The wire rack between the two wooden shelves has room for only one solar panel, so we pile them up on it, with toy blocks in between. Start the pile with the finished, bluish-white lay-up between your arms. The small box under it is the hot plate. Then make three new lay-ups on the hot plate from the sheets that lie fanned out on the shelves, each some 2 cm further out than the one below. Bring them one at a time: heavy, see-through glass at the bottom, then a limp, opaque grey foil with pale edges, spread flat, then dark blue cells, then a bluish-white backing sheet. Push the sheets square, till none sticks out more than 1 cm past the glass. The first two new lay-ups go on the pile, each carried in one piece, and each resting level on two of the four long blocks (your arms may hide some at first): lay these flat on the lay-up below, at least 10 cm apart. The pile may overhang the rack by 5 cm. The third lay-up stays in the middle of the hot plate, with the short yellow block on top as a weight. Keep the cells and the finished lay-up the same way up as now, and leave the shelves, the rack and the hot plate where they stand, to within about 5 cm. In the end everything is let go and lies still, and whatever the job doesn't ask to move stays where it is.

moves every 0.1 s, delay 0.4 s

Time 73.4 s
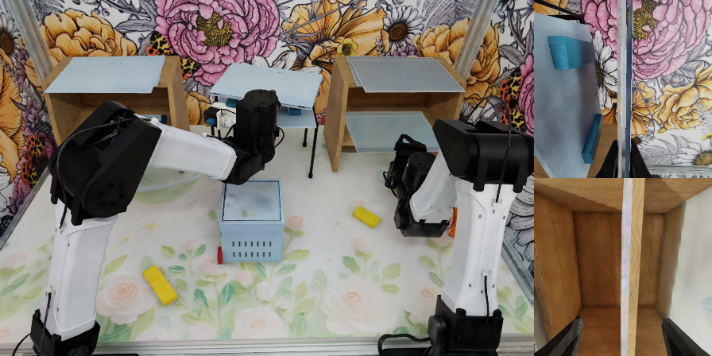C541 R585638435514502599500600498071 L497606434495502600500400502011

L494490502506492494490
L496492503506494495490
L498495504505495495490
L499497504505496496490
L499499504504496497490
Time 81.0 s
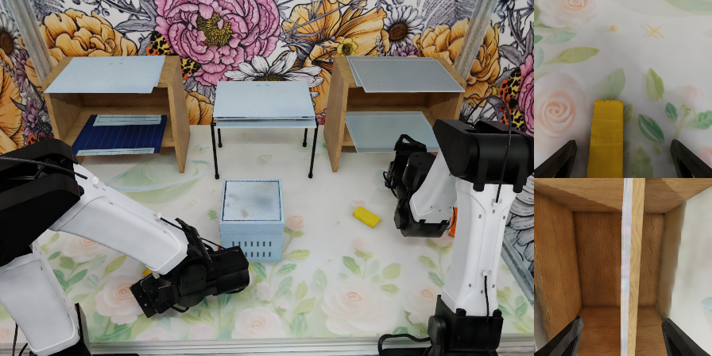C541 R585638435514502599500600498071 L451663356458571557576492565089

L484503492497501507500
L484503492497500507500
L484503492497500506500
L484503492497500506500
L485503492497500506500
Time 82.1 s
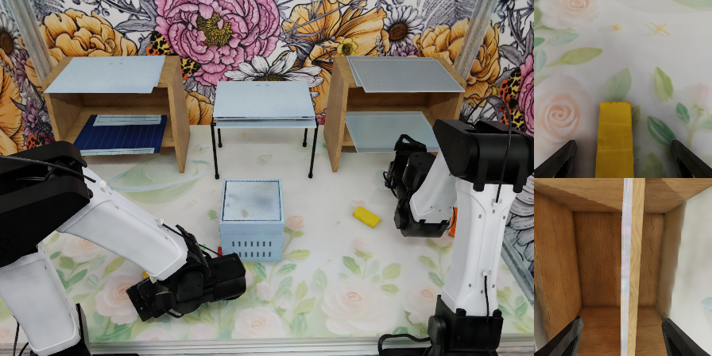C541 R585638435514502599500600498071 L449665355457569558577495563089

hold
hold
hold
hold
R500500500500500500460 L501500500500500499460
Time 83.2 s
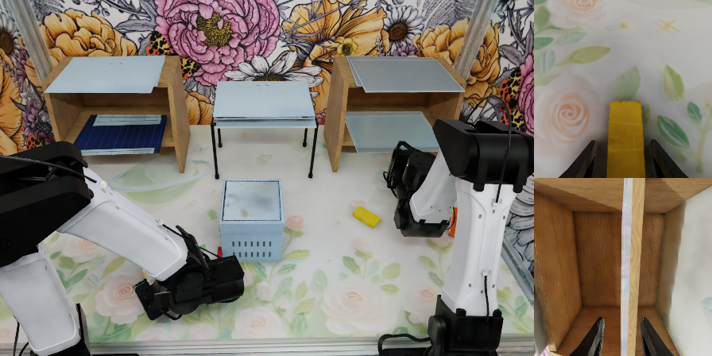C541 R585638435514502599500600498027 L447665354455570555577499564046

L502500501501500499487
L502491502
L501482502
R500486502504500500498 L502468507501503499490
R500472503509500500498 L503455512501506499490
R501464492509499500498 L504446521502510500490
R502456481509499500498 L502445525501513503490
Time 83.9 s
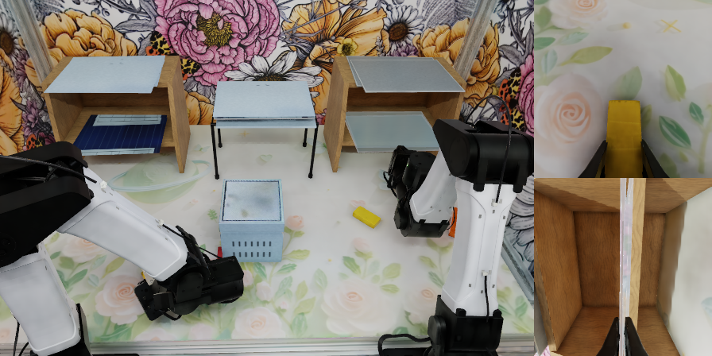C541 R585637435514502599500600498003 L447665353454570555576499565030

R502452468509498500498 L502451526501515505490
R504449460511498500498 L503456526501515506490
R504451461512498500498 L504460525501515506490
R504454460512496500498 L506461526502514505490
R502457460512495500498 L509461528502513503490
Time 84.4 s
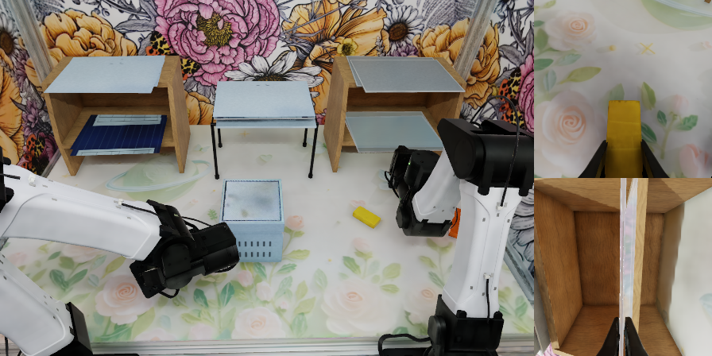C541 R585635432514504599500600496003 L449652358463573558580493560030

R502459460512494500498 L511462528503512501490
R501460459511492499498 L513462530504511500490
R500461458510489498498 L514462531505511500490
R498464459510488497498 L515462532505510499490
R493470462508483496498 L517460536505511499490
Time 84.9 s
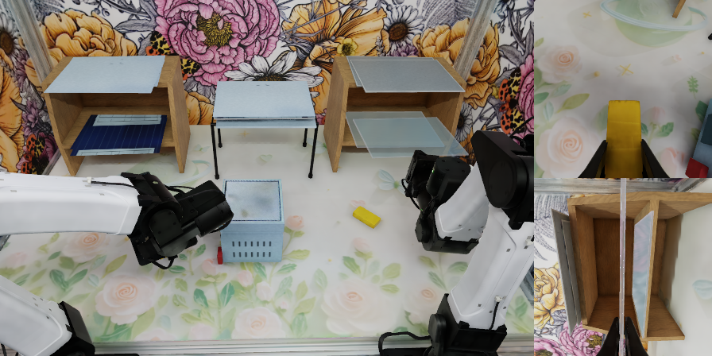C541 R588627416512503599499600497003 L450642366468573561587499549030

R488478465505477495498 L518459539505511499490
R486485475503479496498 L516466533505510499490
R478489480503476495498 L517464534506510499490
R471492483502474494498 L517463535505511500490
R472492486503477494498 L515465532506509499490
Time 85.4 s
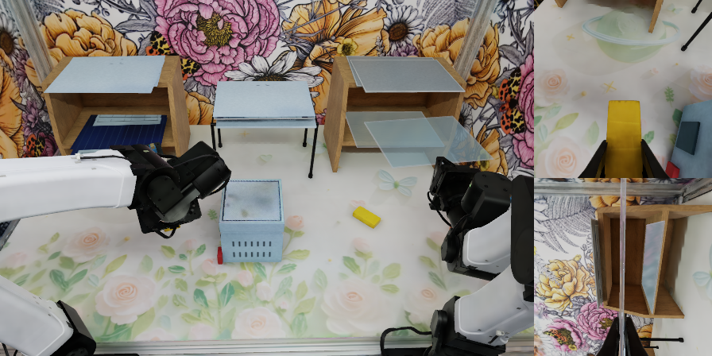C541 R592619399503499600500600501003 L454633376474573563592499539030

R470489484505477494498 L515462535507510499490
R466487483506475494498 L515461536507511499490
R471488484506479494498 L513463533507509499490
R466487482506478495498 L515460536507510498490
R461488481506476495498 L515459536507512499490
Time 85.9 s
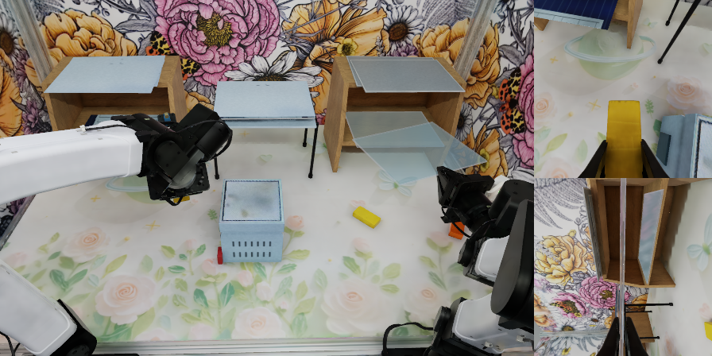C541 R589619393480503598499600497003 L458625386481574565596499529030

R466490483505480496498 L513462533507510499490
R463492482505479496498 L513462534507511499490
R459493481504478497498 L514461536507512499490
R463493484504481497498 L512463533507510499490
R460493483504480497498 L512463534507511499490
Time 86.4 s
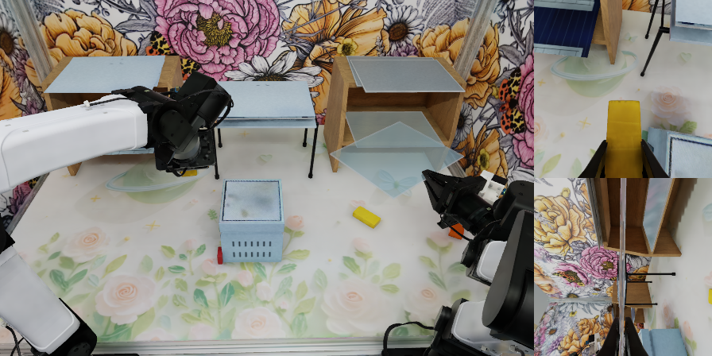C541 R580618388459502591500600498003 L462618395488574567598498519030

R458494483504479498498 L512463535507512499490
R464495486504482498498 L511466532507510499490
R462495487504481499498 L511467535508511500490
R460494489504482499498 L512469536507512500490
R464494491504484499498 L511469534507511500490
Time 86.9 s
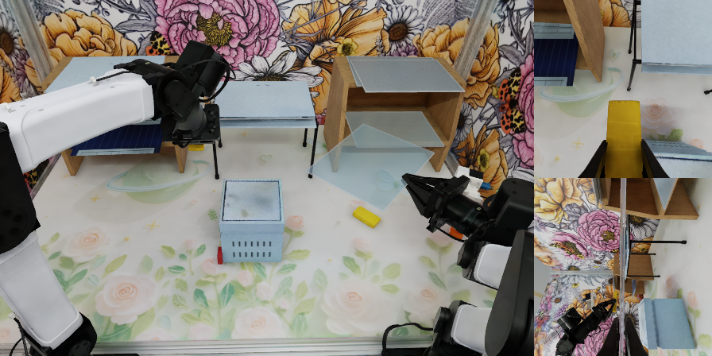C541 R568616383439501579501600499003 L466610406497573568600497508030

R462492494505484499498 L510472535507511499490
R462490500506485500498 L510475534507512500490
R462488502507486500498 L510475535507512500490
R462483507509486500498 L510479537507512500490
R462480512512488500498 L510482536507512500490
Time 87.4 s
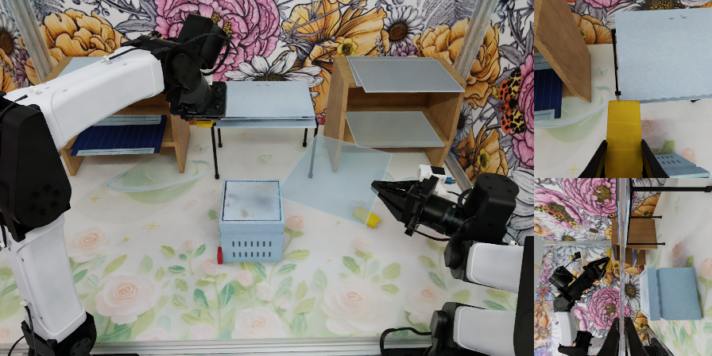C541 R551617378420502559500600497003 L471605419506572569600496494030

R461480514512488501498 L511483535507512500490
R460485514511488501498 L510486536506512500490
R460487514511488502498 L510488536506512500490
R461487515511489502498 L509490535506511500490
R464495514511490502498 L507495531506510500490
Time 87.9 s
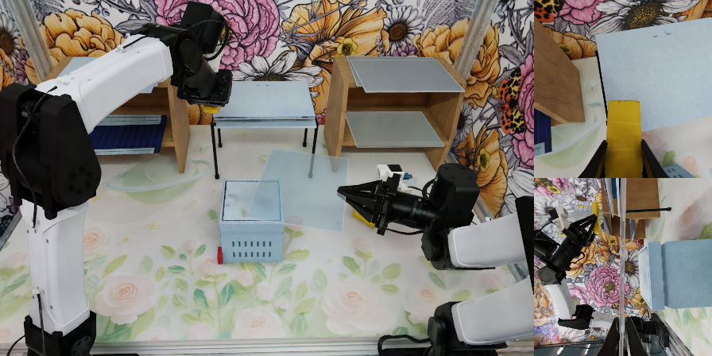C541 R536620377409504541501600492003 L474604430515572568598496483030

R469500512511492502498 L506497526506509500490
R474504510510493503498 L505497522506508500490
R480500508511495503498 L504492520507506499490
R488496506512497503498 L503489517508505499490
R493493504513498504498 L502487514508503499490
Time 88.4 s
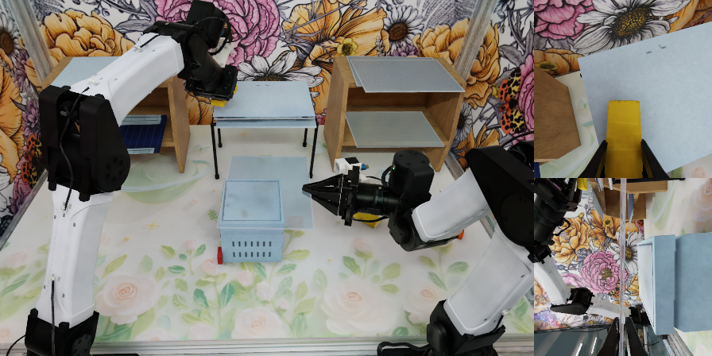C541 R520623382403504524502600492003 L477608443522572565596496471030

R496495503512499503498 L501488513508502499490
R496497502511499503498 L501490513508501498490
R496497501509499503498 L501492513508501498490
R497499500507499502498 L500493512508501499490
R497501500506499502498 L499495509506501500490
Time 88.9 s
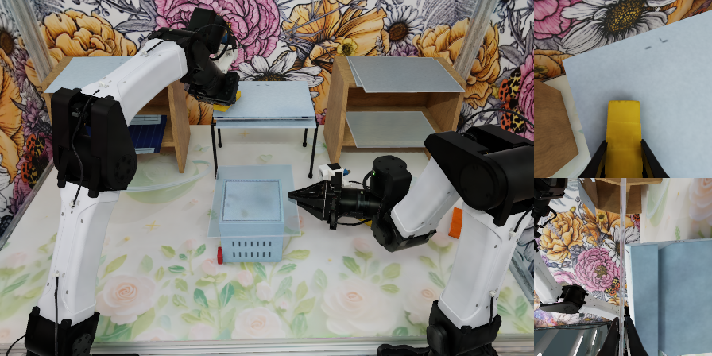C541 R513631384402504518503600492003 L479613446526574562594496465030

R497503500505499501498 L497496506504501500490
R497503500504499501498 L496496504503501500490
R497502499 L496496503
R497501499 L496496502
R497501499 L496496501
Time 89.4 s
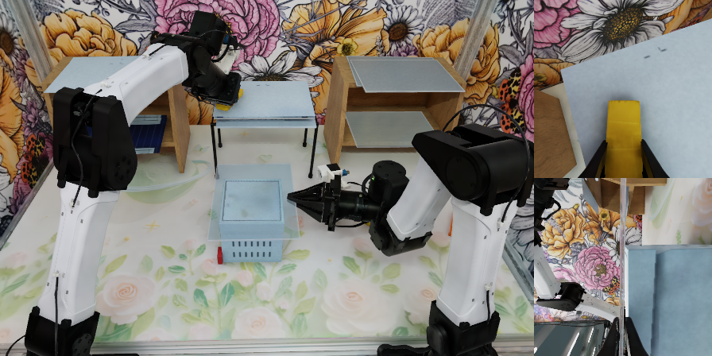C541 R513632385402502518501600497003 L480613449528570565593496464030

R497501499 L495496501
R497501499 L496496500
R497501499 L496496501
R498500498 L496496501
R498500498 L496496501
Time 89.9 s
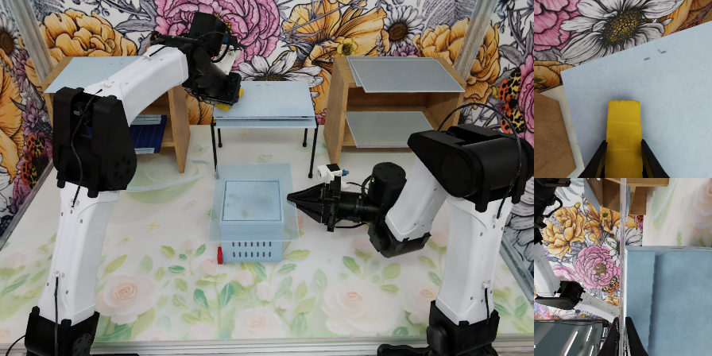C541 R513633385402501518501600499003 L480614449529569566593496464030

L496496501
L497497500
L497497500
L497497500
L498497500
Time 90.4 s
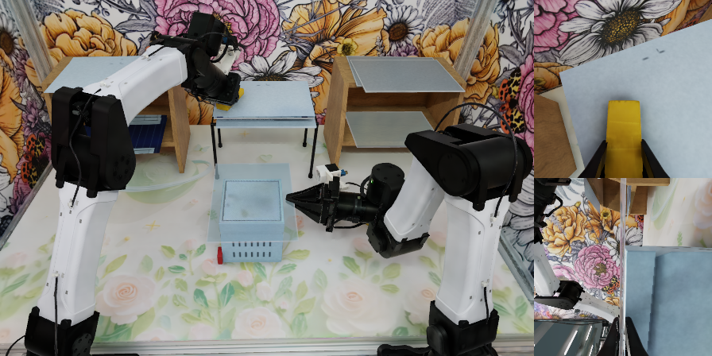C541 R512633385402501517501600500003 L480614449530569566592496462030

L499497500
L500497500
L500497499
L500497499
L501497499
L502497500
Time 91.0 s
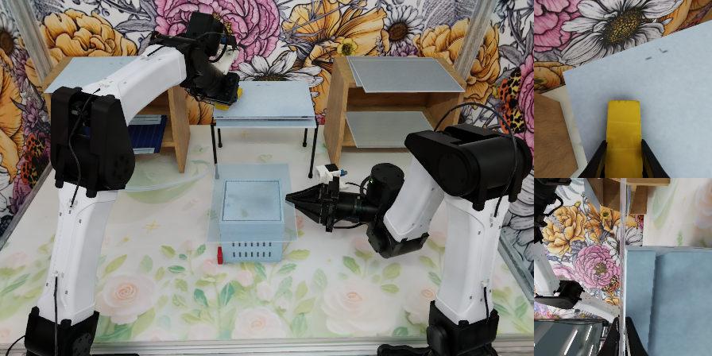C541 R512633385402501517501600500003 L479614449529569566593497462030

L502497500
L502497500
R501500501500500500540 L502498500500500500540
R501501502500501500540 L502500499500500500540
R501501502500501500526 L502500500500500500540
R502502502 L502500500500500499515
